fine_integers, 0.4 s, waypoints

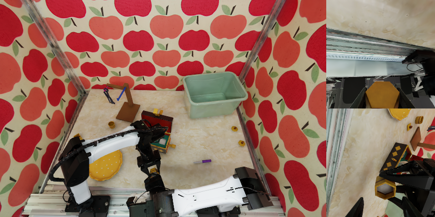R 69 -15 173, 66 20 -72, 66 31 69, 57. L 112 -10 140, -55 -27 -79, 34 -94 9, 42. Camera -87 -64 885, 61 2 -79, 1 -100 -1
6906,-1545,17349,13997,21282,7865,5659,11227,-1036,13958,27666,4446,-9183,4205

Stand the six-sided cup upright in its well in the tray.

7674,-1679,17438,13653,20705,8025,5688,11220,-1040,13982,27691,4433,-9100,0
